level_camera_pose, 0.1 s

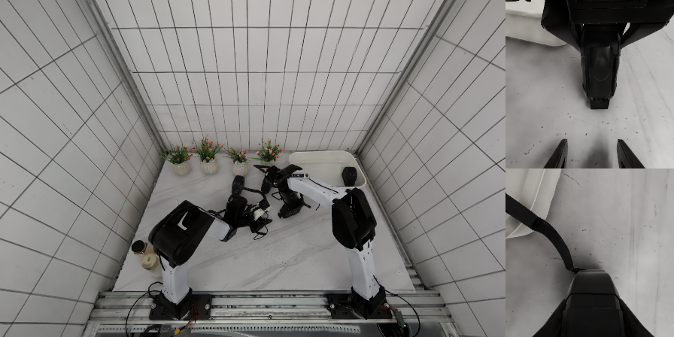R 186 740 413, 35 93 11, 38 -4 -92, 45. L 65 770 373, 82 47 34, 38 -1 -92, 42. Camera 796, 0 76 65, 100 0 0
R546685353535593511538496408045 L516692343582547534538499408042

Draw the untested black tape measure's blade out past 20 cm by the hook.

R546686354533594512538499408030 L521694344582547534539499408042
